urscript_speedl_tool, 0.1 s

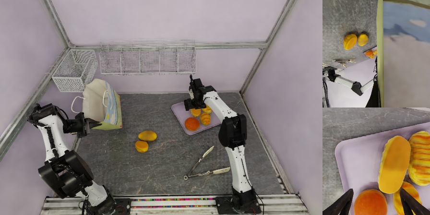R 199 788 658, -7 93 37, 98 0 19, 81. L -301 627 420, 65 60 47, -25 -42 87, 2. Camera 881, 0 77 64, 100 0 0

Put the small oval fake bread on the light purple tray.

speedl(in_tool([-0.027, -0.075, -0.001, 0.13, -0.06, -0.33]), a=5) # right
rq_move(39) # right
speedl(in_tool([0.000, 0.000, 0.000, 0.00, 0.00, 0.00]), a=5) # left
rq_move(255) # left
